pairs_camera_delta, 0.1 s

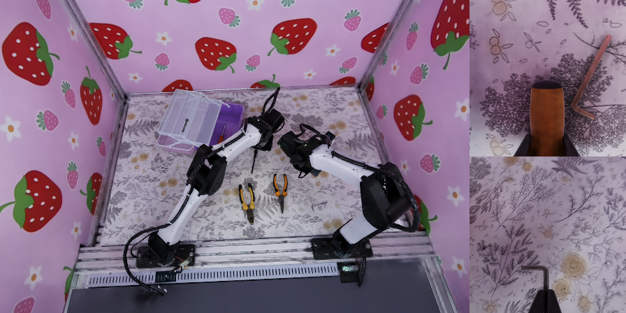R 304 12 988, 52 -2 86, 68 62 -39, 3. L 96 -53 1118, 0 12 99, 98 21 -2, 23. Camera 971, -3 -49 -87

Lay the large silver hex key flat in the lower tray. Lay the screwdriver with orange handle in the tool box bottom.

R: rotation rx=+0.0 ry=+0.0 rz=+0.1 grip=-3 | L: position x=-1 y=-8 z=-13 rotation rx=+0.6 ry=+0.4 rz=-0.2 grip=-6
